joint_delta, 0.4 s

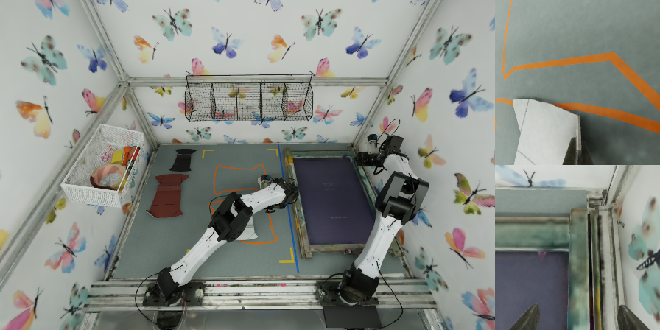R joints -27 137 114 -29 -18 -22, 560 -531 88, 67 1 -74, 1 -100 -1, 67. L joints -53 150 127 -81 -42 -59, 362 18 28, 43 56 -71, 15 -82 -56, 2. Camera -112 48 870, 63 0 -78, -1 -100 0

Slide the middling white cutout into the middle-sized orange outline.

L501502500495502500498
